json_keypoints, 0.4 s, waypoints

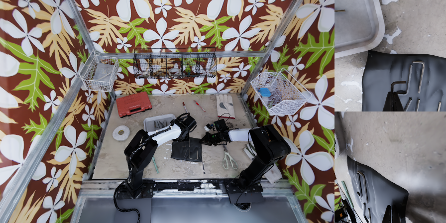R 276 -120 17, 13 69 -72, -11 -71 -70, 0. L 284 21 72, 26 -8 -96, -9 -99 6, 2. Camera -118 114 892, 61 -1 -79, -5 -100 -2
{"right": {"points": [260.6, -202.1, 102.8, 277.5, -112.7, 24.0, 275.4, -126.8, 10.0]}, "left": {"points": [252.4, 31.2, 187.5, 282.8, 10.1, 72.8, 284.7, 32.0, 71.4]}}

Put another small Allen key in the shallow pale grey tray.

{"right": {"points": [257.9, -203.4, 89.2, 271.3, -121.0, 2.4, 268.4, -136.3, -10.3]}, "left": {"points": [356.0, 78.4, 190.6, 387.4, 63.9, 75.3, 387.9, 83.9, 74.6]}}
